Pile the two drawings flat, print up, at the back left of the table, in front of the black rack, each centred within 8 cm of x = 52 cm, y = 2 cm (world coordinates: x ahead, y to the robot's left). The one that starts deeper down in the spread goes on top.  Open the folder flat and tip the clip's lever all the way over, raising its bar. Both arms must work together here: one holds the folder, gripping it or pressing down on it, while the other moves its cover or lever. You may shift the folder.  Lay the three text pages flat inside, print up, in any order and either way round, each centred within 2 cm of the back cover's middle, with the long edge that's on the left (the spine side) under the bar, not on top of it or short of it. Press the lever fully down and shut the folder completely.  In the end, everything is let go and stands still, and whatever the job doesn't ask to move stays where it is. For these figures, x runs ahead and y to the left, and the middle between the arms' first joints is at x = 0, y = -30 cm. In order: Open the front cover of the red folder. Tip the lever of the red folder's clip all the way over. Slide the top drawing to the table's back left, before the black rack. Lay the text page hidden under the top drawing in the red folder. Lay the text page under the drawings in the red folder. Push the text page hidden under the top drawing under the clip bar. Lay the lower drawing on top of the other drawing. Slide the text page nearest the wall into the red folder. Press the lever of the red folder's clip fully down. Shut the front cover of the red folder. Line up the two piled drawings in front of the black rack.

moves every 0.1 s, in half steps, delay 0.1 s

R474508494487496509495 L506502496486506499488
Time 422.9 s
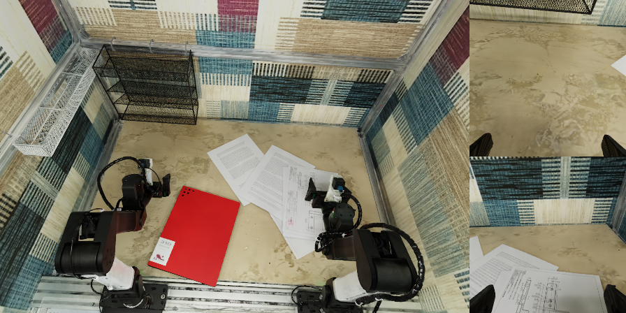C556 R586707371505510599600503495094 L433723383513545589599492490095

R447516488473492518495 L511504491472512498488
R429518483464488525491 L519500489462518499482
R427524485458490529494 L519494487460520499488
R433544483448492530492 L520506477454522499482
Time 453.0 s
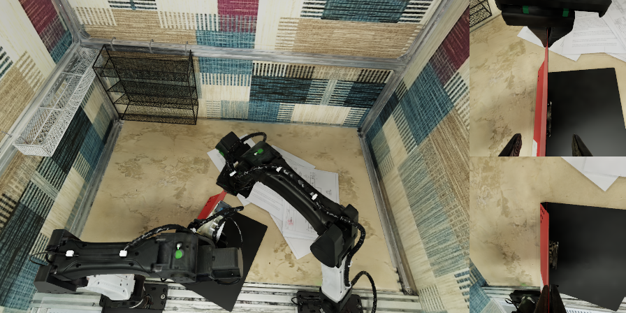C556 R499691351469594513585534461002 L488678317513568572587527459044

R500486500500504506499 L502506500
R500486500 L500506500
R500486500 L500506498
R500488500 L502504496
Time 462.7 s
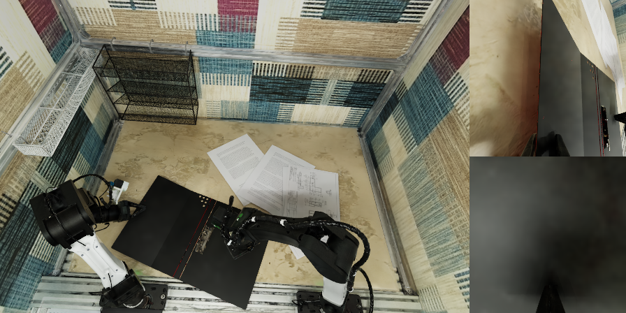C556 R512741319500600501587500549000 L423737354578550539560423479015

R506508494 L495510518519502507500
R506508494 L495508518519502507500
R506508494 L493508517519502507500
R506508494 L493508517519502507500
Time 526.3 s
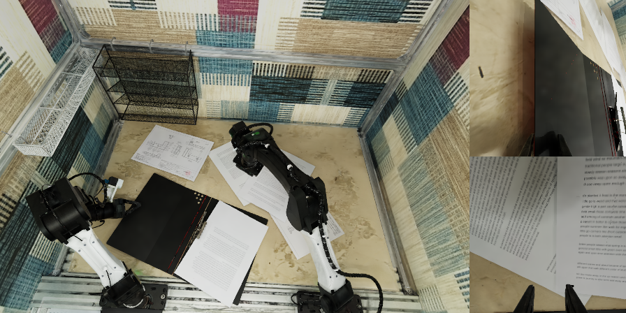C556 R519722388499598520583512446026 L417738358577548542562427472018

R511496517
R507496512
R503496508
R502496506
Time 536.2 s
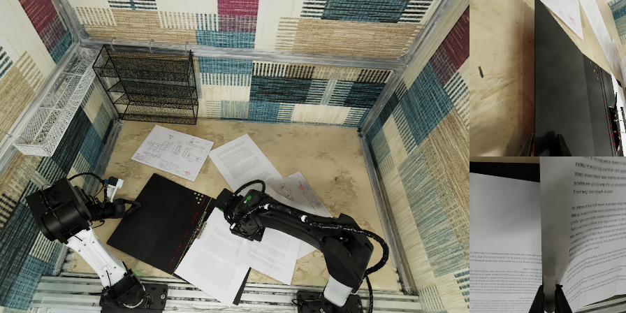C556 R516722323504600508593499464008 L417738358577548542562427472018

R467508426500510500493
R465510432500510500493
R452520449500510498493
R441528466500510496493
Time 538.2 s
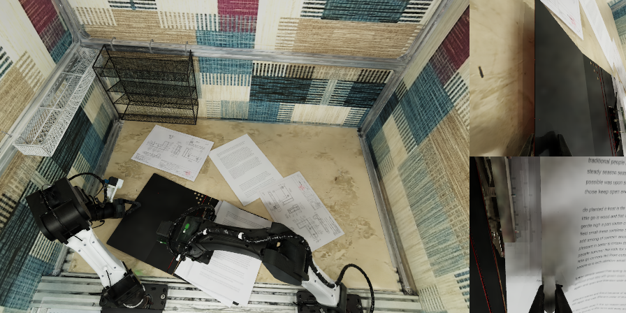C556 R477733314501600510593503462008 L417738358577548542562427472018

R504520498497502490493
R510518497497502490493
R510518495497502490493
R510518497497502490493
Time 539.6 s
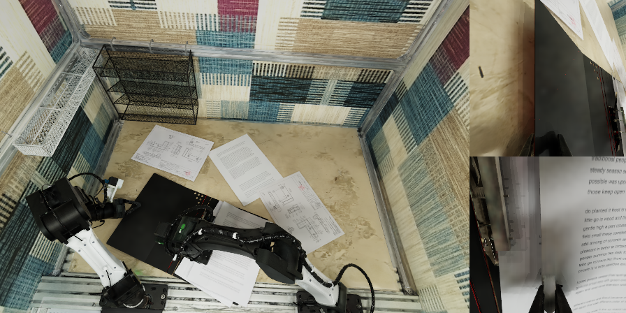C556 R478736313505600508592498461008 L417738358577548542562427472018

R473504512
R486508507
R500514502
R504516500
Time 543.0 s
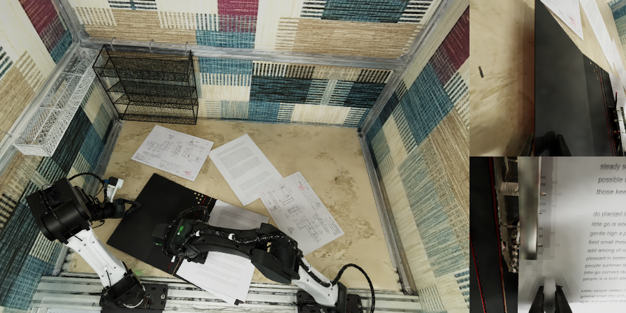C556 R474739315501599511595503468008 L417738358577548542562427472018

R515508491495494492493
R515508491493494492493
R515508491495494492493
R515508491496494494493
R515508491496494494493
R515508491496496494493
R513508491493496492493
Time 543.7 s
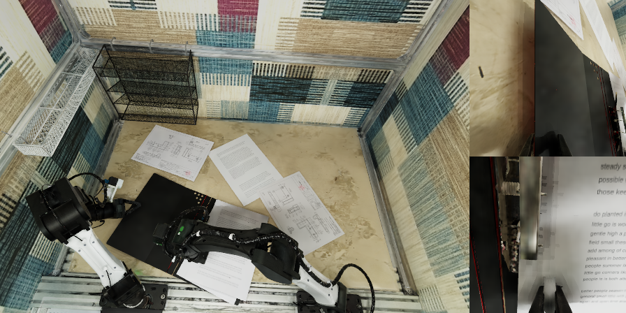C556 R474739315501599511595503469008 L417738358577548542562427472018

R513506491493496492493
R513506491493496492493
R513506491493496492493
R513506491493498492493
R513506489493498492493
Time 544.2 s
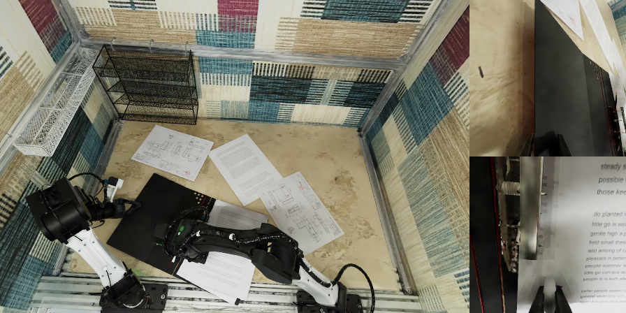C556 R474739315501599511595503469008 L417738358577548542562427472018

R513506489494498494493
R511506491496498494493
R511506491496500494493
R512506493496500494493
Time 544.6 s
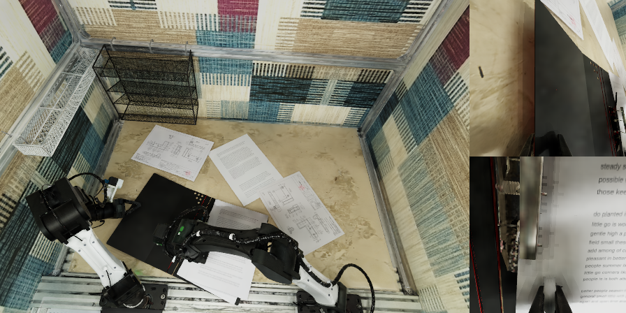C556 R476741314504600509596499471008 L417738358577548542562427472018

hold
R498496504
R496496504
R494496504
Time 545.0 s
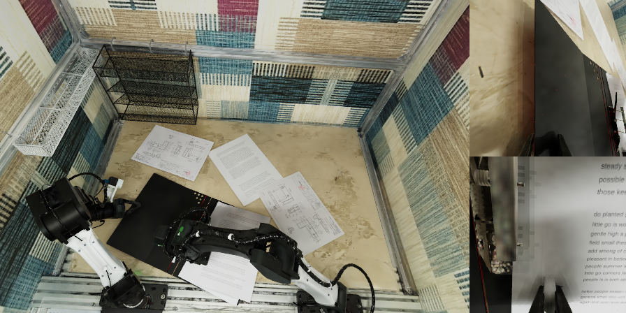C556 R476741313505600508596498471008 L417738358577548542562427472018

R494496504
R492498507
R488498507
R486498507502498504493
R483500509
R483498509
R483498509
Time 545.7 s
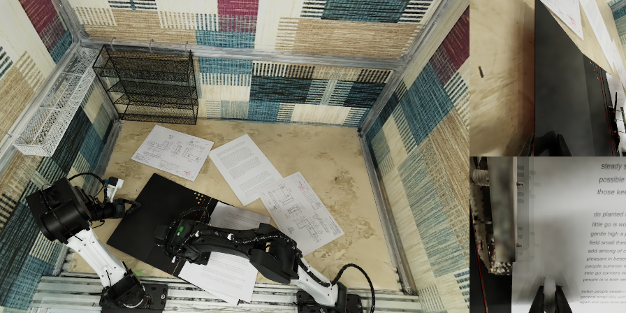C556 R476741313506600507596497471008 L417738358577548542562427472018

R483498509504496506493
R483498509504496506493
R483498509504498506493
R485498509504498506493
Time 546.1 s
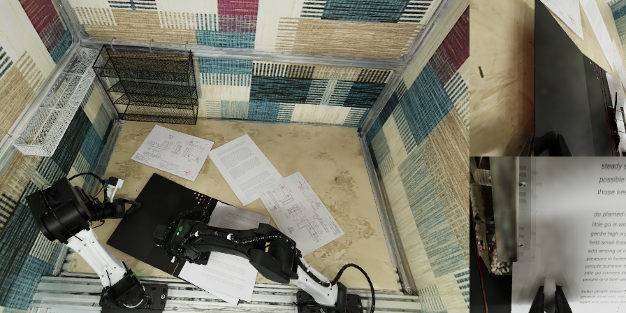C556 R476741313506600507596496472008 L417738358577548542562427472018

R484498507504500506493
R486498507
R488498507
R490498507
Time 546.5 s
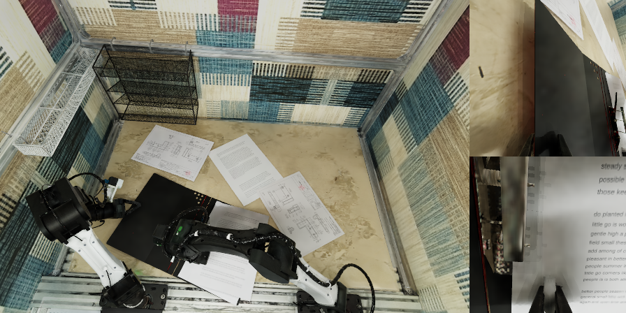C556 R476741313505600508596497472008 L417738358577548542562427472018

R492498505
R494500504
R496500502
hold
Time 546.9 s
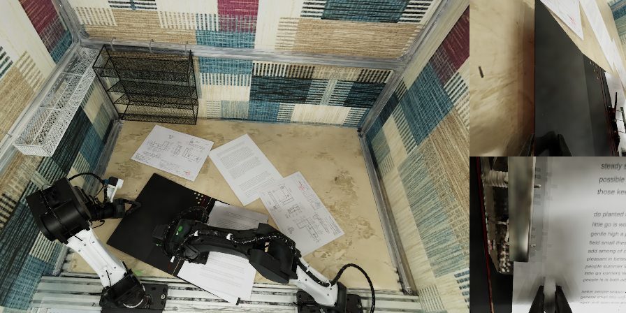C556 R475741314505600508596498472008 L417738358577548542562427472018

hold
hold
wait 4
R500496502500506498493
R500490502500510498493
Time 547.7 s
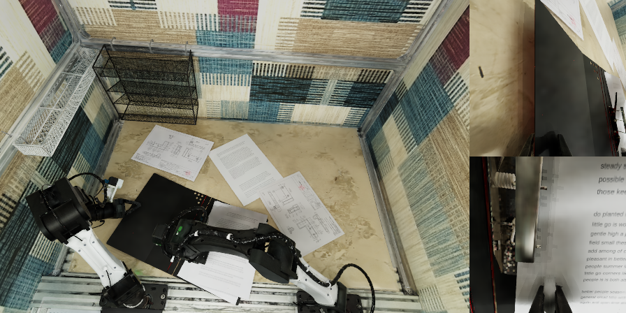C556 R475741314504600509596499472008 L417738358577548542562427472018

R492490505500516498493
R490492505498518498493
R492494503496518496493
R498494500496512496493
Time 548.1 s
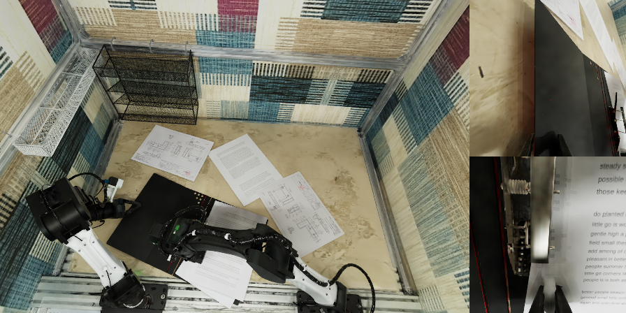C556 R472740315504599510594500466008 L417738358577548542562427472018

R494494502498508498493
R490494505
R484494507
R484494507
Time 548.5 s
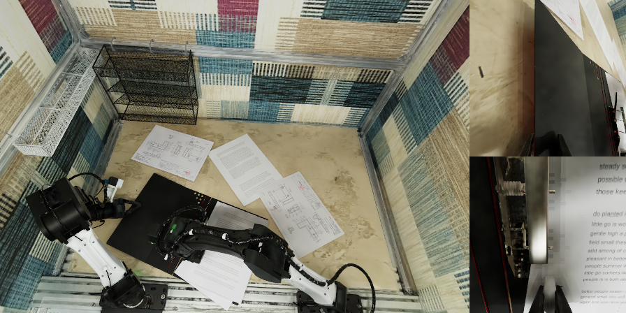C556 R472741315507599509593497463008 L417738358577548542562427472018

R484494507
R484492507500502506493
R484492507501502508493
R484492507501502508493
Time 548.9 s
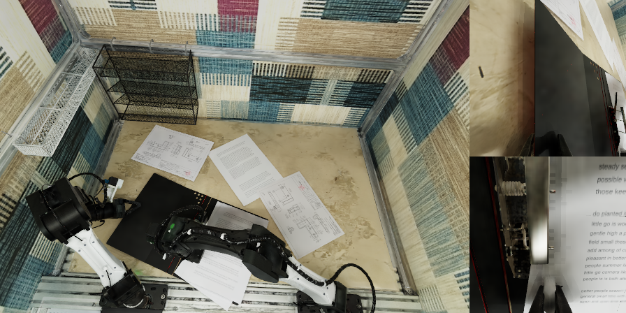C556 R472741315509599508593495462008 L417738358577548542562427471018

R484494507501502508493
R484494507501502508493
R484494505501502508493
R484494505501500508493
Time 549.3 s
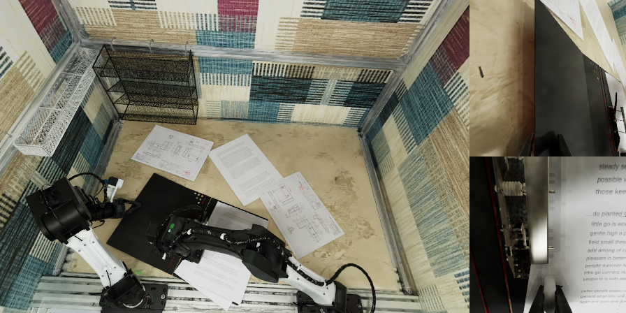C556 R472741315509599508592495462008 L417738358577548542562427471018

R486494505501500508493
R486494505500500506493
R486494505500500506493
R488494505
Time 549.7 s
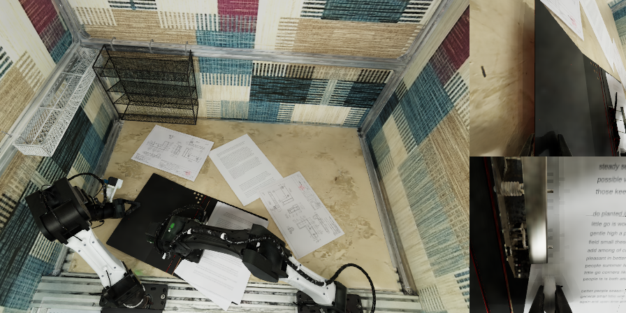C556 R471740316508599508592496461008 L416738358576548543562427472018

R490496501
R492496501
R492496501
R492496501
R492496501
R492496501
R492498501
R494498500
R494498500
R494498500
R494498500
R494498500
R494498500
R494498500
R504488504
R515478509500496502493
R536480524
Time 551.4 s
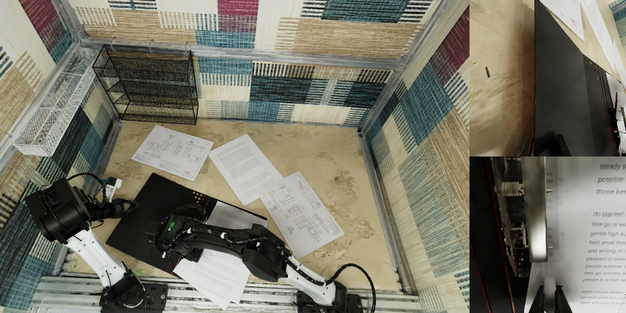C556 R471740316507599508592496461008 L416738359576548543562427472018

R557478538
R555476536
R565482542 L504500498
R569488535501500490493
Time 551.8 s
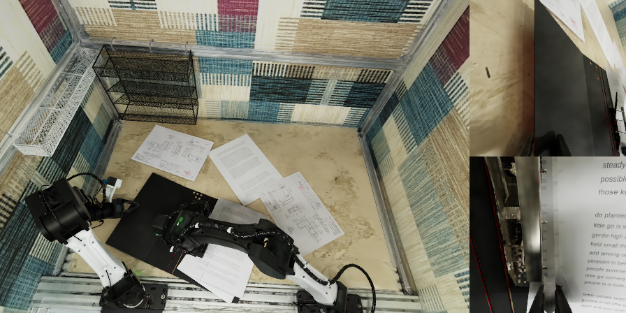C556 R473739321499600508592504462008 L416738359576548543562427472018

R576498523499498486493 L504500498
R582512502494498476493
R580520490494498474493 L496500498
R577522489494498472493 L494500498
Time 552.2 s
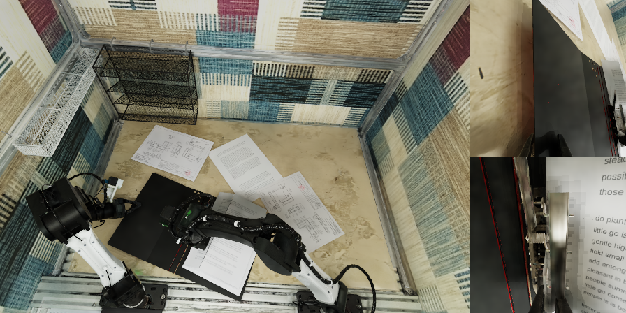C556 R473739326493599511592511463008 L417738359577548542562426471018

R577518489494500470493 L496500498
R577518489492500468493 L496500498
R576516493492500468493 L496500498
R574518497494498468493
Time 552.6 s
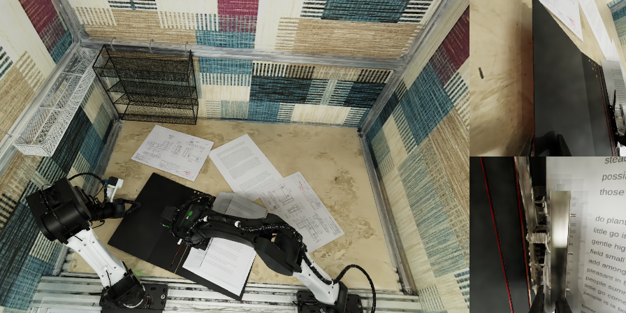C556 R473739326492599511592512463008 L417738359577548542562427471018

R572516499494496468493
R570516503494494468493
R567516505494494468493
R565518505494492468493
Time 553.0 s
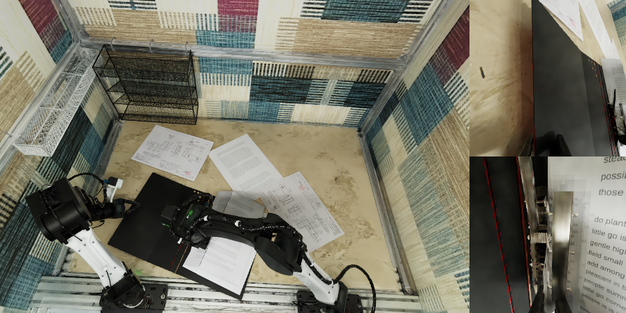C556 R473739327491599511593512465008 L417738358577548543562427472018

R564522503494494468493
R562524502494494468493
R562524502494496468493
R562524500494496470493
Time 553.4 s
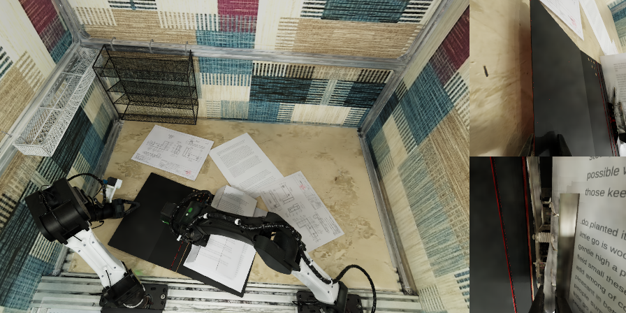C556 R472738328492599511594511468008 L417738358576548543562427472018

R562524498494498470493
R562522498494498472493
R562524498494498472493
R562524496494498472493
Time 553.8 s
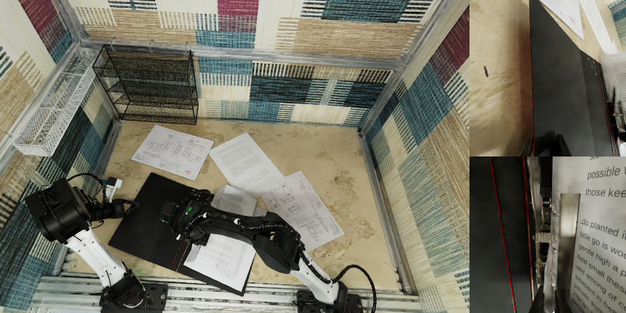C556 R472738328493599511594510469008 L417738358576548543562427472018

R560522496494498472493
R558522492494500472493
R555522490494502474493
R551520488494502476493
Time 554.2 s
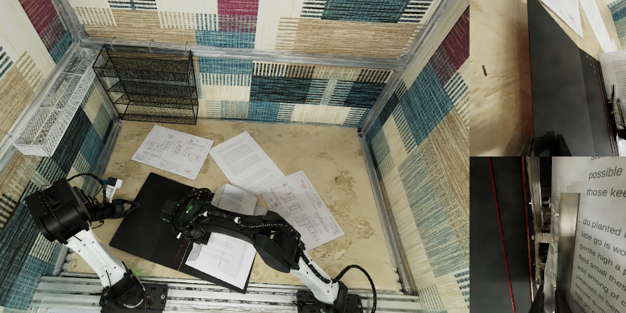C556 R473739329494599511595509470008 L417738358577548543562426472018

R547518489494502478493
R545518487494502478493
R541518487495502480493
R541518487493502480493 L496500502
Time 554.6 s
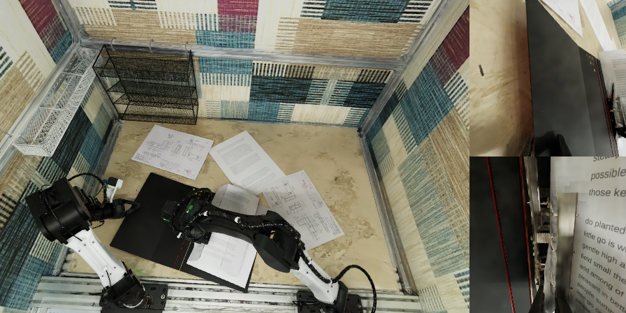C556 R474739330495599511595508470008 L417738358577548542561426472018

R539518485493502482493 L496500502
R539516485493502482493 L496500502
R539518485493502482493 L496500504
R539518485493502482493 L496500502
R539518485493502482493 L496500502
R539518485493502482493 L496500504
R539518485493502482493
R539516485493502482493
R539518485493502482493 L496500502
R500500500500500500493
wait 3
R497500482498500494493
R491498451495498486493
R489498435493498482493
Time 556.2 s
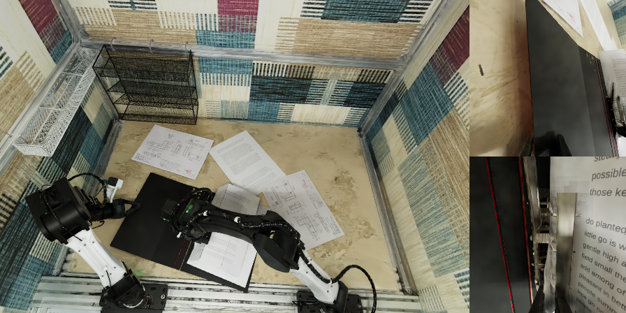C556 R474739330498599512595506470008 L417738358577548542562426472018

R492498436493498486493
R492498442491500493493
R490498445488500499493
R486498445486500501493
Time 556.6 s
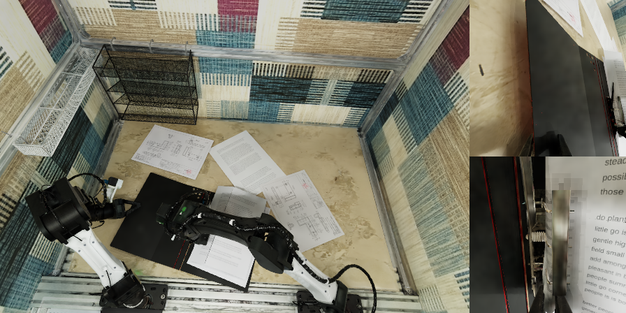C556 R475739329505599515595500470008 L417738358577548542562426472018

R484498445484498503493
R482498447486498505493
R477492454487498509493
R481490461488498507493
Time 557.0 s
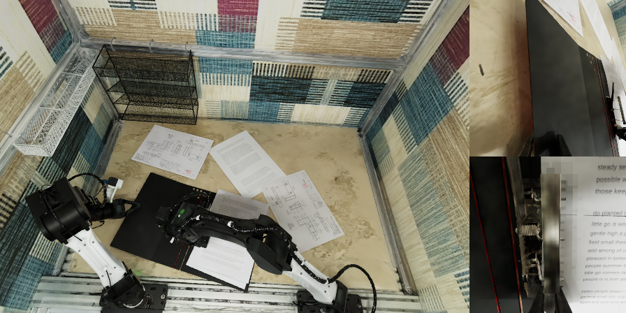C556 R475740326507599513595498470008 L417738358577548542562426472018

R488490479492500507493
R496488496496502504493
R498486504
R499486508
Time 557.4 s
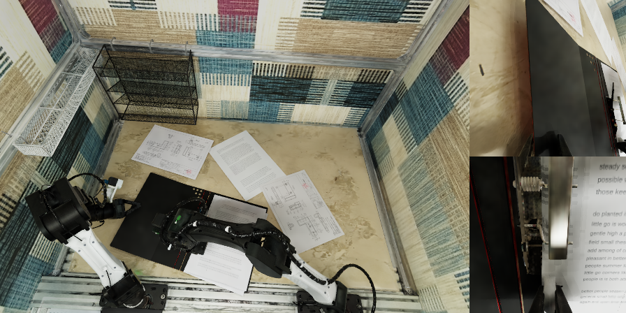C556 R473740321505600508596497471008 L417738358577548542562426472018

R499486510
R499486510
R501490508
R500492506
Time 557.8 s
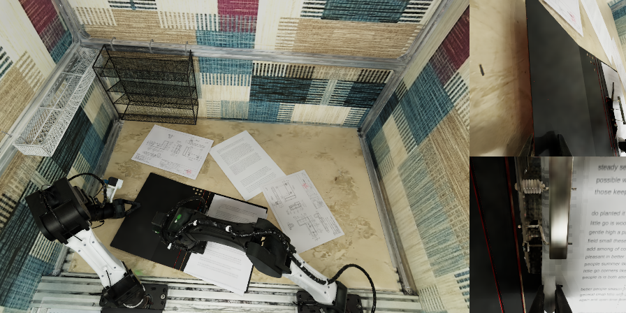C556 R473740322505600508595498470008 L417738358577548542562426472018

R500492504
R498492502
R498494502
R498494502
R498494502
R498494502
R500494502
R498494502
R498494500
R498494500
R498494500
R498500500
R500508498
R500512498
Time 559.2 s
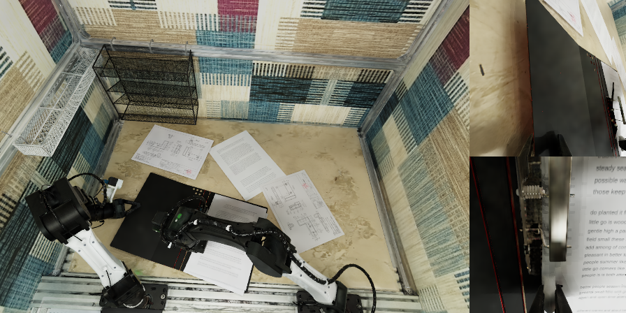C556 R473739322505599509595498470008 L417738358577548542562426472018

R500512500
R502512504
R503512508
R505512512
R505512510
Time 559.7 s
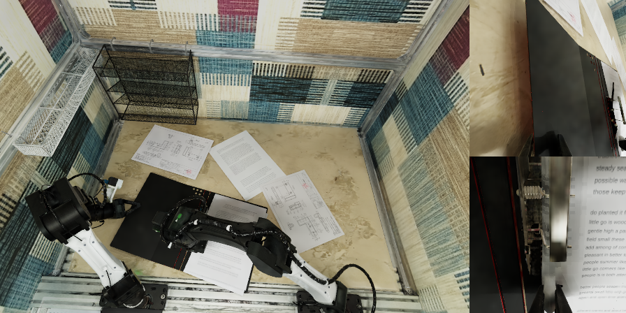C556 R473739322504599509595498470008 L417738358577548542562426472018

R503512508
R502512504
R500512502
R502512502
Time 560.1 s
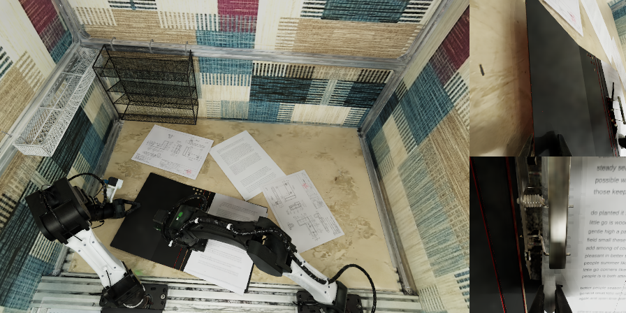C556 R474739323504599509595499470008 L417738358577548542562426472018

R502512502
R502510502
R500506502
hold
hold
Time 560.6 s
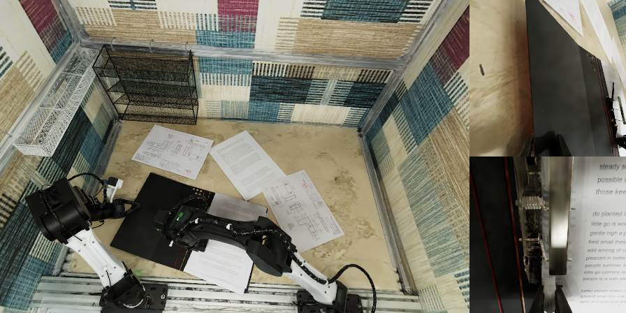C556 R474740323504599509595499470008 L417738358577548542562426472018

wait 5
R500498500
R500494500
R500494500500500500514
R500494498500500500511
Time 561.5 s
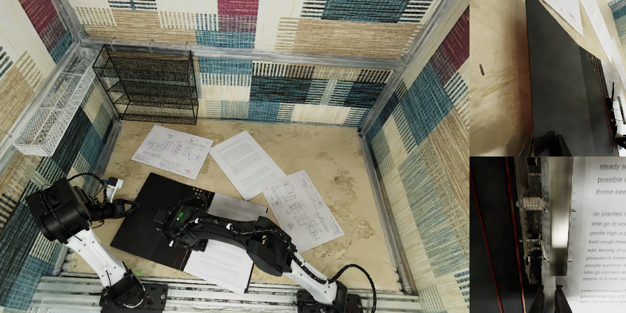C556 R474740324504599509595499470010 L417738358577548542562426472018

R500494498500500500508
R500494500
R500494500
R500494498
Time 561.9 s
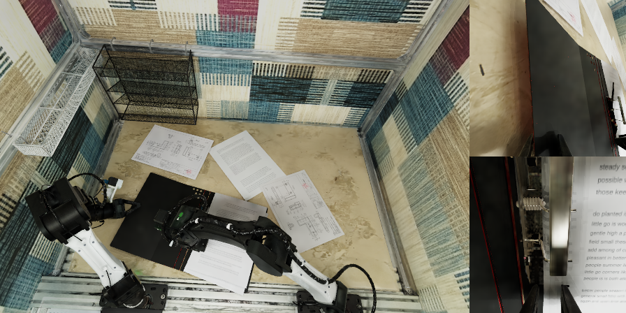C556 R474740324504599509595499470019 L417738358577548542562426472018

R500468496
R499442492
R523422482500494500500
R550416468500488500500
R580430462498484496500
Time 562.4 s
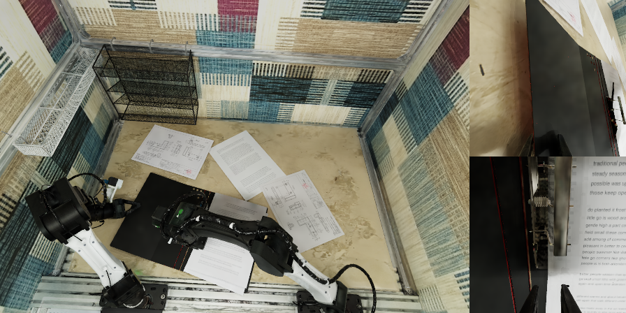C556 R475732323502599510596500472019 L417738358577548542562426472018

R586448462498480496500
R584470466498478496500
R552492476498484498500
R549498487500482500500
